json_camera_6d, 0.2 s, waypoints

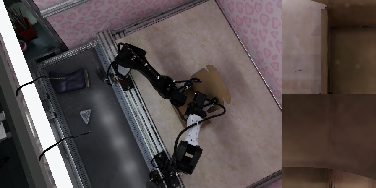R 330 84 1349, 38 0 93, 45 88 -18, 13. L 219 -17 1382, 48 -7 87, 43 89 -17, 5. Camera 1386, 0 -22 -98
{"right": {"position": [0.330, 0.084, 1.349], "rotation": [0.812, -0.481, -0.330, 0.447, 0.877, -0.178], "gripper": 0.013}, "left": {"position": [0.219, -0.017, 1.382], "rotation": [0.760, -0.459, -0.460, 0.433, 0.886, -0.168], "gripper": 0.005}}

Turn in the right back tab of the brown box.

{"right": {"position": [0.312, 0.097, 1.336], "rotation": [0.822, -0.492, -0.287, 0.452, 0.870, -0.197], "gripper": 0.016}, "left": {"position": [0.219, -0.017, 1.382], "rotation": [0.759, -0.460, -0.461, 0.433, 0.885, -0.169], "gripper": 0.000}}
